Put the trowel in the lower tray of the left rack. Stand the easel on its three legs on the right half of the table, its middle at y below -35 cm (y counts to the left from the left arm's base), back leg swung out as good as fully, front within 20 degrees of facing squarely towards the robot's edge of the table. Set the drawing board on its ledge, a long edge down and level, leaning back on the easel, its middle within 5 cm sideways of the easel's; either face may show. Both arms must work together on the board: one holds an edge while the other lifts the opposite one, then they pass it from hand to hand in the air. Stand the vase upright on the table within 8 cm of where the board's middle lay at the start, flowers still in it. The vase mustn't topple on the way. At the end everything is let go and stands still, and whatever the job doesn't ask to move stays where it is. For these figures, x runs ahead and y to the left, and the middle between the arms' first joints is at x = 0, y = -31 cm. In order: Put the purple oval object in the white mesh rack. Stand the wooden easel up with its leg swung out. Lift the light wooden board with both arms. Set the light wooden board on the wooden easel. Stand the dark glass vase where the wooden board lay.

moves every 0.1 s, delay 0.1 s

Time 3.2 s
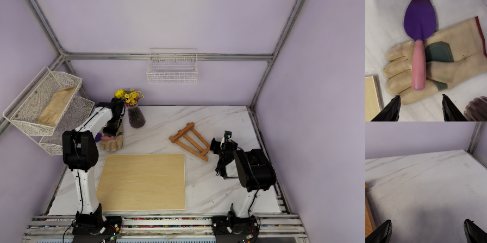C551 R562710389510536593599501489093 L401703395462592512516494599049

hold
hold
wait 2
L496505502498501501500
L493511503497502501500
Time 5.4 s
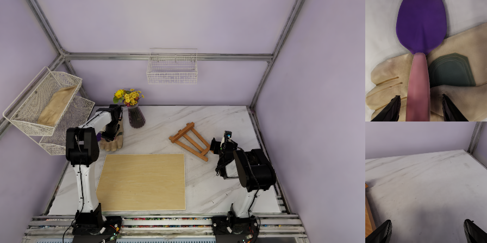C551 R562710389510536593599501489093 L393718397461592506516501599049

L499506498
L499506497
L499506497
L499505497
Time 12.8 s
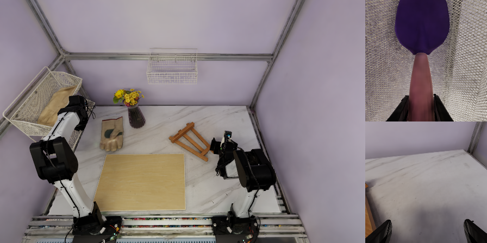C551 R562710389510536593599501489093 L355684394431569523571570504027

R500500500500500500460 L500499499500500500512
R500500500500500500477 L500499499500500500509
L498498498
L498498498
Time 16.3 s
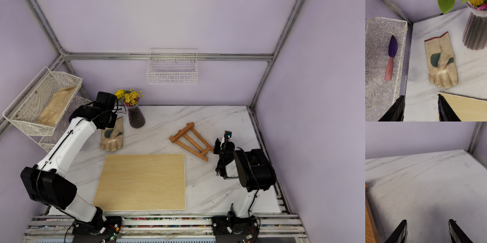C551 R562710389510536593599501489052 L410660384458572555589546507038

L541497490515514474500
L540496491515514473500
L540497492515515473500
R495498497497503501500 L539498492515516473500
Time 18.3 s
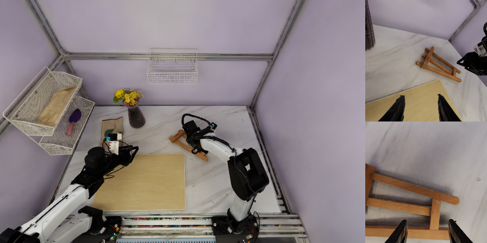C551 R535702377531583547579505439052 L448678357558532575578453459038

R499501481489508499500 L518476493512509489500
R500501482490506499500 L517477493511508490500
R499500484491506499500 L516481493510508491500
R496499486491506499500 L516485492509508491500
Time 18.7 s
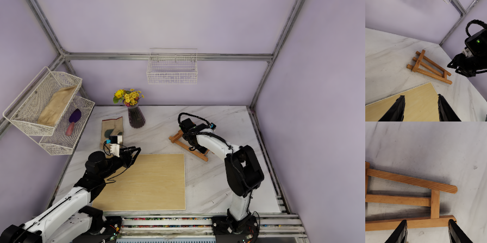C551 R533701374532586539575503434052 L451677356563523574572449454038

R494499487491506499500 L515487492509508491500
R497500487492505499500 L514484492509508492500
R501501487493503498500 L511482494509507494500
R503500489494502497500 L510480495508506495500
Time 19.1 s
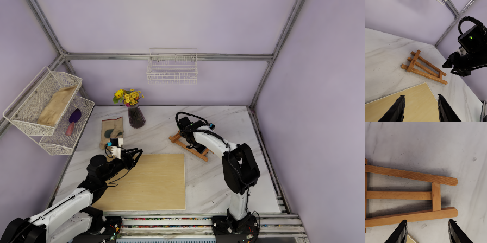C551 R530701373531589534572502430052 L453678354567518572568446451038

R503500491495501497500 L509483495507506497500
R503499493496501497500 L508487495506505498500
R503500493496501497500 L508488495505505498500
R502500494497500497500 L508488495505505498500
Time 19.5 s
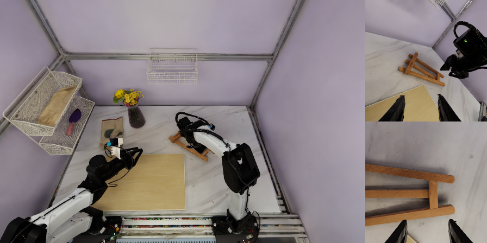C551 R530701372532590530570499429052 L454676354568514572566446448038

R502500496 L506490496504504498500
R502500498 L504493498503503499500
L502495499
L501498500
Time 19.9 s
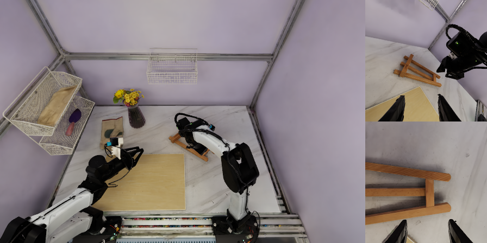C551 R531701370533590528571496429052 L455674353571510570563446444038

hold
R500499502
R500499502
hold
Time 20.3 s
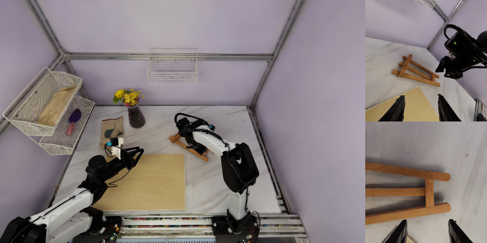C551 R531701370533590528571496429052 L456673353571510569562447443038

hold
hold
R504507502 L499499501501500500462
R507514504 L500499501501500500462
R512526506501500501500 L500499500501500500485
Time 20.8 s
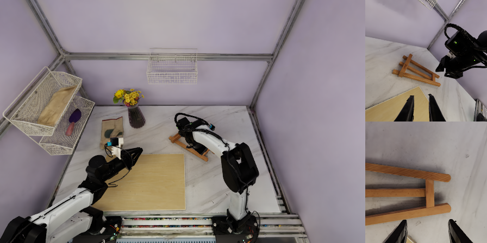C551 R531701370533590529570496429052 L456674353571510569562446443008

R515533506
R513528507 L500498500
R508523510
R505520510502499503500
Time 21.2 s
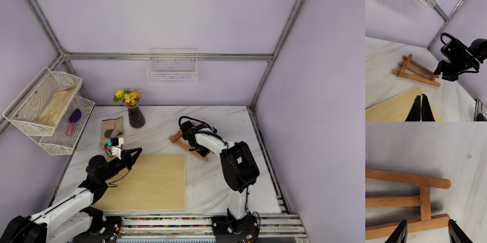C551 R535709371534590528570496428052 L456674353572510569562446443000

R505521508
R506521506
R504517504
R503514503
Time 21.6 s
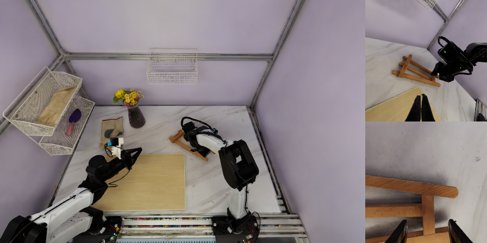C551 R537713374534589529569497428052 L456674353572510569562447443000

R503513502
R503514502
R504516501
R504516501
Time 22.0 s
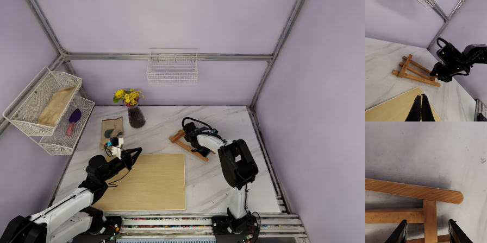C551 R537716375533589530570498428052 L456674353572510569562447443000

R503513500
R502510499
R501507498
R501507497498499502500
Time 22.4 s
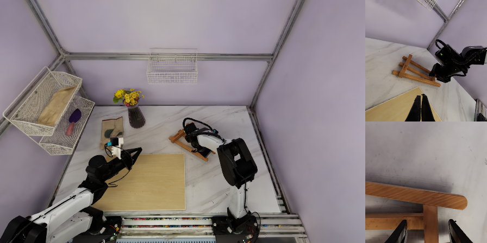C551 R538718376533589530570498428052 L456673353572509569562447443000

R501507497498499502500
R501507496498499502500
R501506497
R499503498
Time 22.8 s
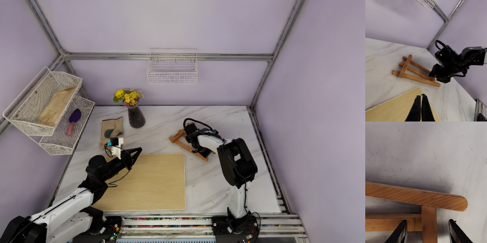C551 R539719375533590530570498429052 L456673353572509569562447443000

hold
hold
hold
hold
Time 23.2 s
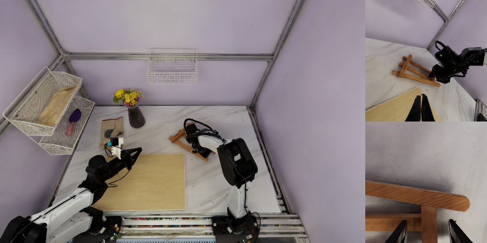C551 R538720375531590529570498429052 L456673353572509569562447443000

hold
R500499500500500499460
R500499500500500499460
R500499500500500499474
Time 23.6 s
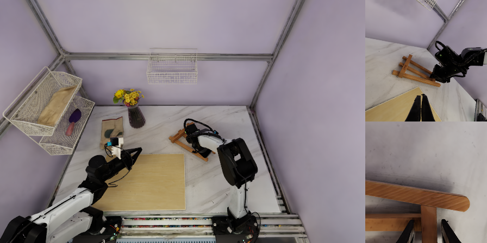C551 R538720375531590529571498429026 L456673353572509569562447443000

R501499501500500500488
R501499501500500500489
R500499501500500500489
hold
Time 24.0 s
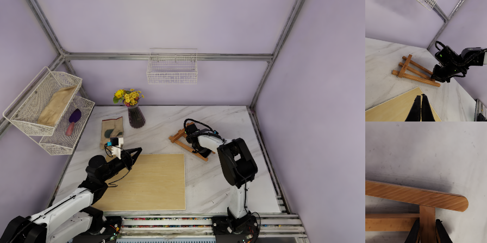C551 R538720375532590529571498429019 L456673353572509569562447443000

hold
R500485501
R500471501501499499490
R499457502503498499490
R498446505506496499490
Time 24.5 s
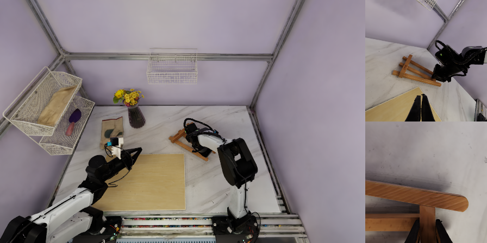C551 R539718374533591527571495430019 L456673353572509569562447443000

R498437508509495500490
R497444511511496501490
R495444514516492499490
R495446515519487497490
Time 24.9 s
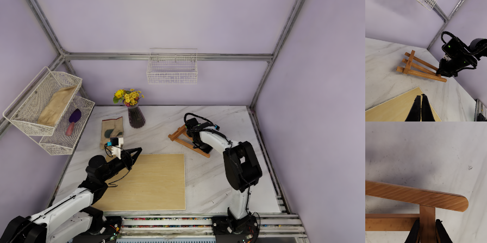C551 R539706374532590529574495433019 L456673353572509569562447443000

R493452517522483495490
R492457520525481495490
R491464523526481495490
R489466527527480496490
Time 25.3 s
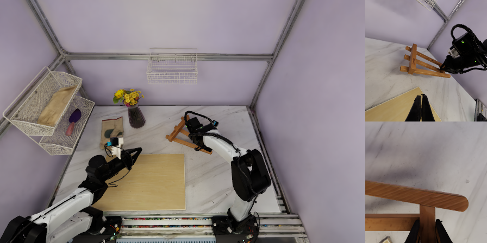C551 R539698375531584544585496447019 L456673353572509569562447443000

R486463529529480497490
R484458531531480499490
R482454533533479500490
R481451533533479501490
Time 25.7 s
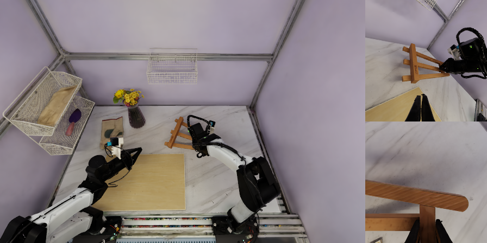C551 R538697377526575560594495466019 L456673353572509569562447443000

R481450533534479501490
R481448532534479502490
R480446532534478503490
R480443531534478504490
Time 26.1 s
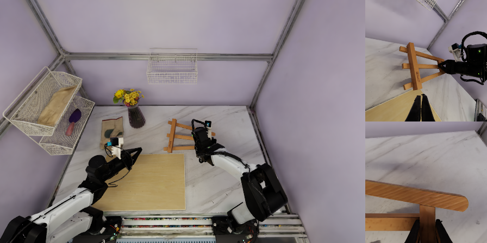C551 R536695381515563576599492487019 L456673353572509569562447443000

R479440530534477505490
R478438528535476505490
R478436526535475505490 L508504507
R478434524536475505490 L515507515
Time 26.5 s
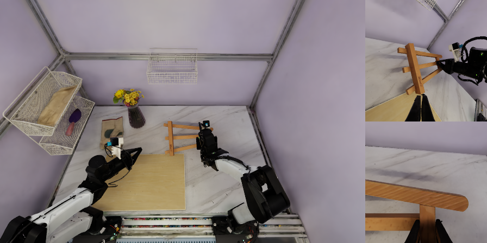C551 R535694385503553585599489504019 L456673353572509569562447443000

R478434522534477506490 L522509522
R478437518532479506490 L522505526
R479444515528482506490 L519495524505498498500
R482452511524484506490 L516487522507497497500
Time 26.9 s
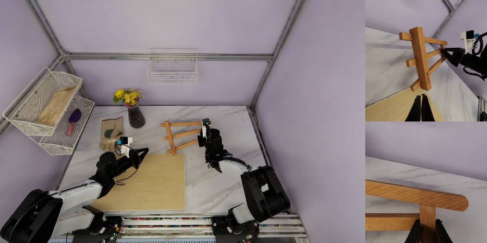C551 R532686391485535592596484522019 L463681358573516567563445445000

R485457508520488506490 L511487517506497497500
R487459506519490506490 L509491514504498497500
R488460505518491506490 L507494513503498498500
R489462505517492506490 L508497512
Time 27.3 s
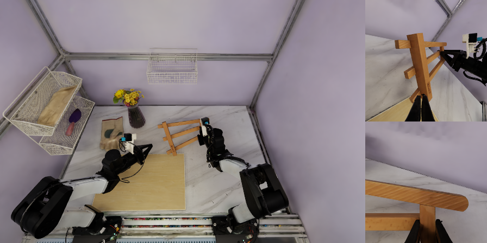C551 R530683393476529593594481530019 L466680362572512568563447443000

R491464505516492506490 L508498511
R492464504516493507490 L508498510
R492464504516493507490 L507498510
R492464503516493507490 L507498509
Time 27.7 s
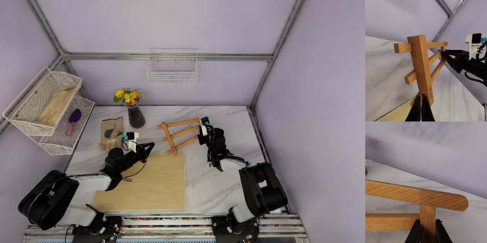C551 R530682393473526593592480533019 L468680364572511569563447443000

R492465503515494507490 L505498507
R492466502514495507490 L504498505
R493467502513496507490 L502498504
R493467501513496507490 L502498504
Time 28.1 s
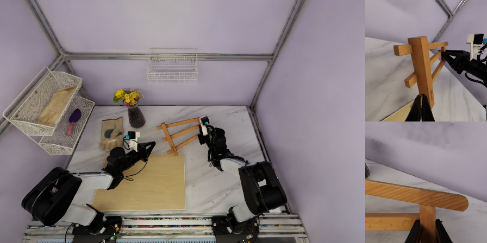C551 R529682394470524592591479535019 L469681365572511569563447443000

R494468501512497507490 L502499504
R495469501512497507490 L502499504
R497473501510498506490 L502499503
R498477501509499505490 L501499502
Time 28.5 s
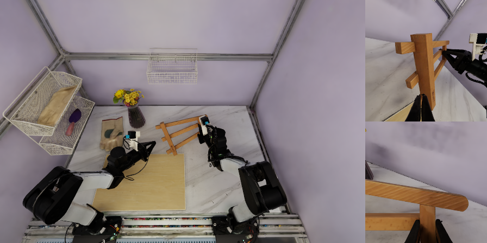C551 R528679394467519592591479537019 L470680366571510569563448443000

R500481501507500504490
R500486501505501502490
R501491500
R501495500
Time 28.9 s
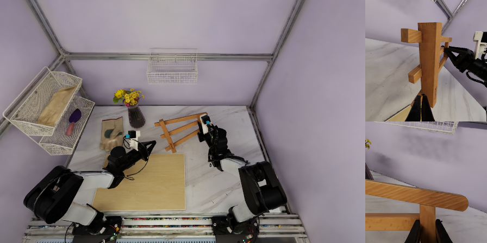C551 R527675394465512593591481537019 L470680367571510569563447443000

R501497500
R501498500
R501498500
R501498500
R501498500
hold
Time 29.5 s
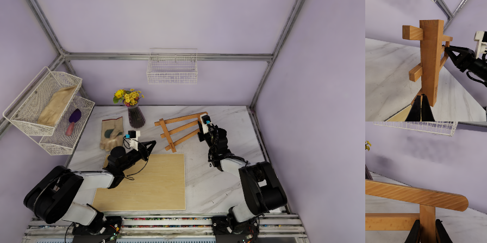C551 R527674394466511593591480536019 L470680367571510569563447443000

hold
hold
hold
L507501505500501500500
L513502510499502500500
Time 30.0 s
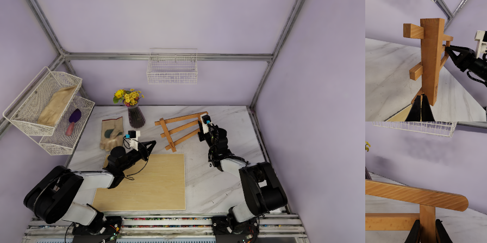C551 R528673394466511593591480536019 L470680367571510569563447443000

L522502518499503499500
L527502522499503499500
L522507527
L514511530
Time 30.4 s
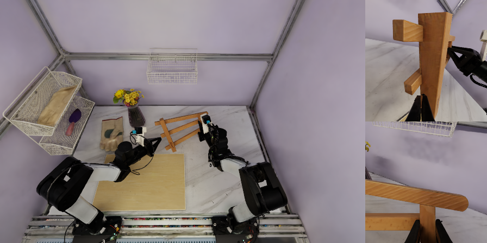C551 R528673394466511593591480536019 L477681373573511567561446442000

L503517533
L496518534
L494518535
L496516534
